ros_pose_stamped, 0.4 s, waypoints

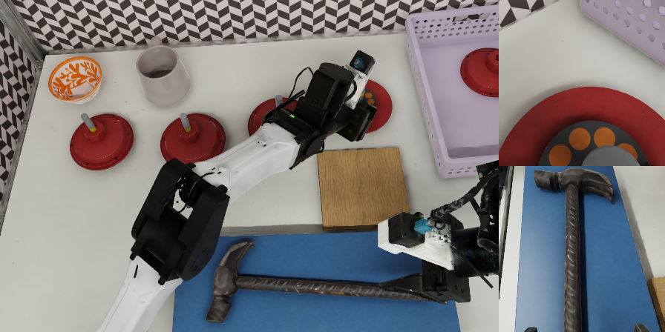R 199 -117 183, 4 79 -61, 100 -5 0, 54. L 555 -102 39, 65 -48 -58, -59 -80 0, 64. Camera -3 -6 847, 46 11 -88, 6 -99 -10
right_pose: {position: {x: 0.1994, y: -0.1173, z: 0.1834}, orientation: {x: -0.650, y: -0.619, z: -0.319, w: 0.306}}
right_gripper: {position: 0.0536}
left_pose: {position: {x: 0.5549, y: -0.1019, z: 0.0392}, orientation: {x: 0.846, y: -0.278, z: 0.433, w: 0.143}}
left_gripper: {position: 0.0638}

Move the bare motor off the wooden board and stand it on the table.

right_pose: {position: {x: 0.1876, y: -0.1154, z: 0.1882}, orientation: {x: -0.642, y: -0.620, z: -0.319, w: 0.318}}
right_gripper: {position: 0.0539}
left_pose: {position: {x: 0.5538, y: -0.1008, z: 0.0373}, orientation: {x: 0.848, y: -0.281, z: 0.428, w: 0.140}}
left_gripper: {position: 0.0228}
